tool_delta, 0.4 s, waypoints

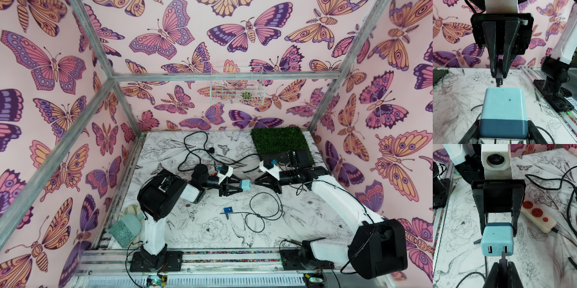R 173 676 376, -87 48 12, 19 9 98, 8. L 103 713 378, 99 -2 -15, -16 -9 -98, 40. Camera 871, 0 75 66, 100 0 0

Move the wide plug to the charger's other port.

R503502502499501499492 L500500500500500500460
